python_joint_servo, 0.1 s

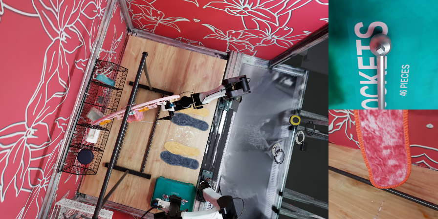R joints 31 96 40 47 0 1, 411 -69 164, 85 49 -16, 50 -87 -2, 93. L joints 29 79 66 -78 -1 27, 187 414 134, -1 -1 -100, 5 -100 1, 62. Camera 350 20 1314, 3 -9 -100, -96 -27 0
right.servo_j([0.539, 1.678, 0.694, 0.825, -0.001, 0.017])
right.gripper.move(0.093)
left.servo_j([0.506, 1.377, 1.156, -1.369, -0.017, 0.471])
left.gripper.move(0.062)

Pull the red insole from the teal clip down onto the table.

right.servo_j([0.526, 1.674, 0.712, 0.929, -0.014, 0.001])
